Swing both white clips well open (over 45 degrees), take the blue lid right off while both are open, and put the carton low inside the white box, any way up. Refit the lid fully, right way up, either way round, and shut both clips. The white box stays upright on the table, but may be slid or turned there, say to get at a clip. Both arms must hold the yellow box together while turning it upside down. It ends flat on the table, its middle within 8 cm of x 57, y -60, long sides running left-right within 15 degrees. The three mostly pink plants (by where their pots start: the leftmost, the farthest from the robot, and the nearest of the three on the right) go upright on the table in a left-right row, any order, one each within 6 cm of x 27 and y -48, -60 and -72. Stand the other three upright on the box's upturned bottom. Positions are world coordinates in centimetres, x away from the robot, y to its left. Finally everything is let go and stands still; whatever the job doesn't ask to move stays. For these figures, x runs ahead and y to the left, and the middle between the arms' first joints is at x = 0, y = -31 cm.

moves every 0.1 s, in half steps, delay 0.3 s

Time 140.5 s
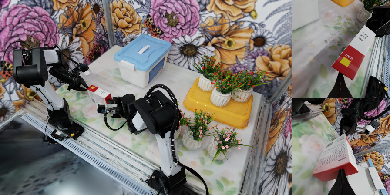C547 R454674410431518570525415547000 L426676429577562488505475403000

R498564502490500497500 L504528488490502499500
R500574500489500494500 L506528489490502499500
R500574498487500494500 L506522489490500499500
R500570498485500492500 L506516489490500497500
R503564496485500492500 L506510489490500497500
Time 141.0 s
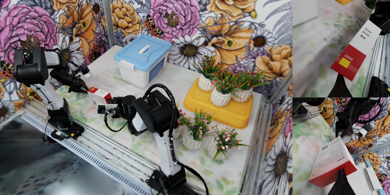C547 R453674411430513570527414543000 L426681429577563488505475403000

R505562495483500492500 L503506490488500496500
R507564493483500492500 L501502492490500497500
R509570491479500489500 L499502494490500497500
R520574485479500489500 L488500502492500499500
R529576480478500487500 L478500511492500499500
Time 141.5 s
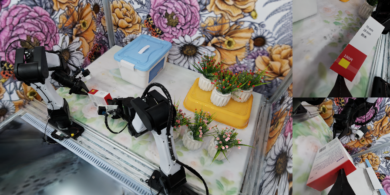C547 R453674411430510571529413541000 L426683429577563487504474403000

R536574475477500489500 L471500520
R538566473479500489500 L465500533
R535554483481502491500 L469502532507500505500
R527546492485502492500 L476506525509502507500
R518542499485502492500 L483510518507502507500
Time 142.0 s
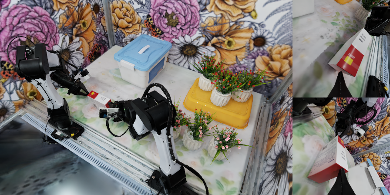C547 R456678406429513569527414543000 L423682428580558483504467406000

R516546498483502492500 L483510518507502509500
R518550499481502491500 L483512520507502509500
R518550499481502491500 L483512520507502509500
R516550498481502491500 L485512518507502509500
R511544495483502492500 L490510513505500507500
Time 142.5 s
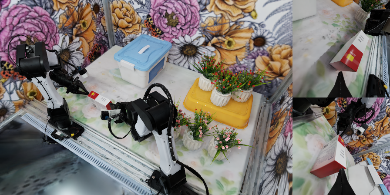C547 R457677406429512569527414542000 L423682429580558483503468405000

R505536495487500494500 L495508509505500505500
R503526496490500497500 L497504508
R500514498 L497502506
R500510500
R500506500
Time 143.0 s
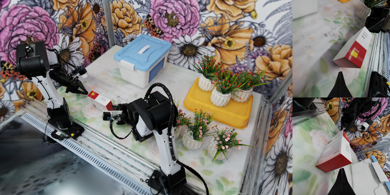C547 R459682406430519569525416548000 L421683430577561484503470405000

R500504500
R500504500
R500504500
hold
hold
hold
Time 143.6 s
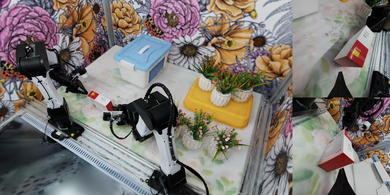C547 R459683406430520569525416549000 L421683431577561484503471404000

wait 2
R504474499508500503500 L498478502510498501500
R507450497511502506500 L495458505521496505500
R519418493515504510500 L493430509537496509500
R529382492518504515500 L495412509545496512500
R560388492502510512500 L521404521542508520514
R582416489483514508500 L548404533537518525509
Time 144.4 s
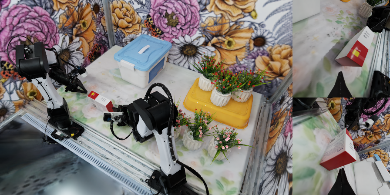C547 R460682405430519569525416549000 L420679433576565492505481402000

R595456485463518503500 L579408554530520531514
R594486479451518501500 L589416569525510534507
R590506474443518502500 L596428588522490529515
R591516473439518503500 L598438605519472525511
R589510472439520505500 L603452616514454516516
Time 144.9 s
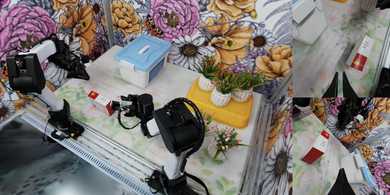C547 R476660405437514577538419546000 L431658439565576501490510401016

R587496474440522508500 L610454625515442508511
R587484474442524512500 L615458629514430498508
R587484470439526516500 L621458632513422492500
R590486464435528519500 L624462637513414482500
R589486460430530522500 L628462639514410476500
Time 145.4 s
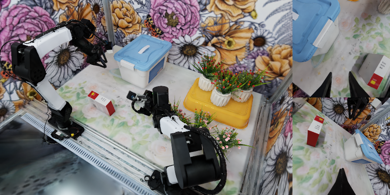C547 R496658403450536579550438560000 L454650456553584514503514401038

R589482456430534526500 L626468637513404465500
R588482452427536530500 L628466637514402458500
R574494452431534533500 L612466623515408454500
R560500450435530533500 L597464611515416452500
R537502451447522529500 L572462589516432456500
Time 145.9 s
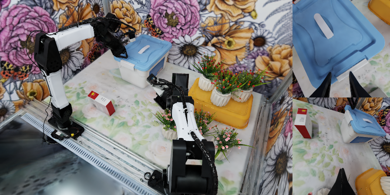C547 R519651402464558573573468560000 L478650476544581537549513414039

R522496457460516527500 L558458575516444460500
R503494466473508518500 L539458554516462470500
R492492473484502512500 L527458538515476478500
R485488480493498509500 L518462527516486484500
R486486486497496506500 L517464523516490488500
